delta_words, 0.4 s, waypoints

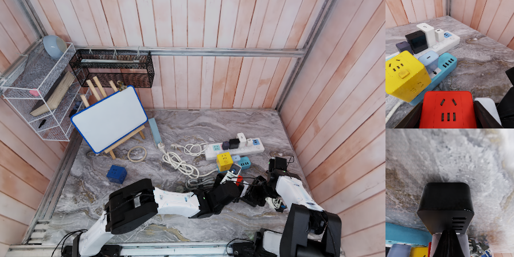R 248 827 330, -31 92 22, -54 1 -84, 0. L 184 781 375, 54 42 73, 82 -4 -58, 60. Camera 872, 1 77 64, 100 -1 0

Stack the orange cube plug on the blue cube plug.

R right 1 down 14 near 27 tipnear 3 tipright 1 open 1 L right 4 up 32 away 5 tipaway 1 ccw 1 tipright 3 close 20
